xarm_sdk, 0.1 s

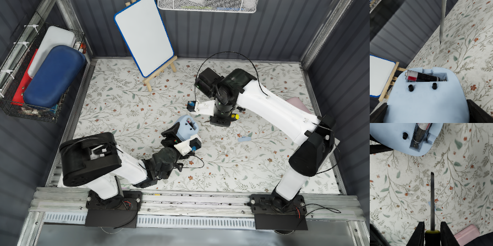R 254 -74 199, 21 -3 -98, 96 -17 21, 17. L 232 51 123, 91 -38 -17, -39 -61 -69, 88. Camera -169 45 885, 51 0 -86, 3 -100 1
right.set_servo_cartesian([254.3, -73.6, 198.9, 167.6, -0.4, 79.9])
right.set_gripper_position(153)
left.set_servo_cartesian([232.5, 50.9, 122.9, -103.7, -44.5, -103.2])
left.set_gripper_position(803)

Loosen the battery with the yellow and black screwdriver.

right.set_servo_cartesian([260.4, -55.2, 193.6, 170.0, -4.7, 84.3])
right.set_gripper_position(0)
left.set_servo_cartesian([239.9, 75.4, 123.9, -106.9, -49.8, -98.4])
left.set_gripper_position(431)
